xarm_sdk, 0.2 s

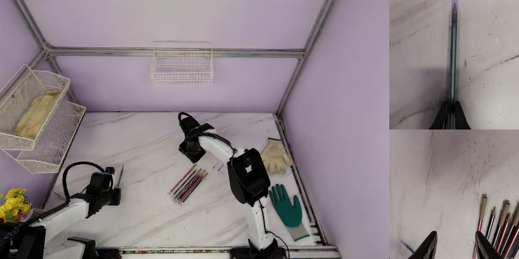R 398 -47 82, 21 21 -96, -61 -74 -29, 46. L 247 273 14, 48 0 -88, -3 -100 -1, 6. Camera -117 -57 906, 63 -2 -78, -1 -100 1
right.set_servo_cartesian([398.4, -47.1, 81.7, -163.1, -1.4, -39.8])
right.set_gripper_position(427)
left.set_servo_cartesian([246.9, 273.4, 14.2, -179.1, -28.6, -2.2])
left.set_gripper_position(57)

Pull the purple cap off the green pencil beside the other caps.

right.set_servo_cartesian([398.4, -47.1, 81.7, -163.1, -1.5, -39.9])
right.set_gripper_position(429)
left.set_servo_cartesian([236.7, 274.3, 9.2, -179.3, -26.1, -2.1])
left.set_gripper_position(0)
